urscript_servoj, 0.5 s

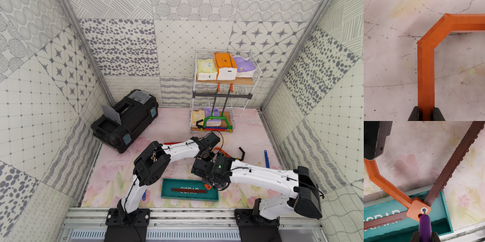R joints 67 84 64 -69 16 86, 138 -98 131, 25 -10 -96, -34 -94 1, 14. L joints -54 122 90 -33 -6 -7, 306 -93 57, 31 -29 -90, -71 -71 -2, 16. Camera -119 62 894, 63 -1 -78, 0 -100 1
servoj([1.1650, 1.4733, 1.1257, -1.2107, 0.2794, 1.4982]) # right
rq_move(218) # right
servoj([-0.9489, 2.1289, 1.5775, -0.5753, -0.1025, -0.1225]) # left
rq_move(212) # left

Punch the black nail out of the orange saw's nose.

servoj([1.2011, 1.4462, 1.2202, -1.3358, 0.2723, 1.5365]) # right
rq_move(255) # right
rq_move(255) # left
